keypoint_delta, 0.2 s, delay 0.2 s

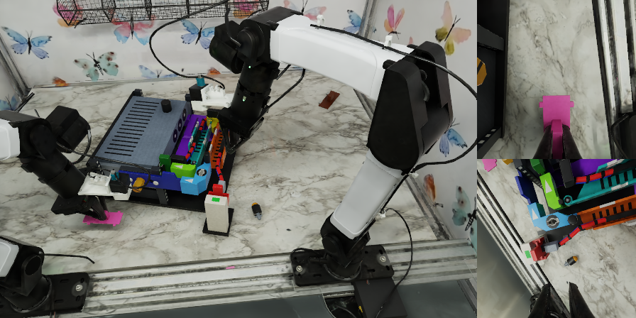R -15 481 497, -28 96 -8, 44 20 88, 21. L -294 600 418, 34 94 -2, -6 0 -100, 10. Camera 685, -1 72 69, 100 1 0

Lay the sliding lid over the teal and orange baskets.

R511514514472489519478493503 L514449528486505515477506495
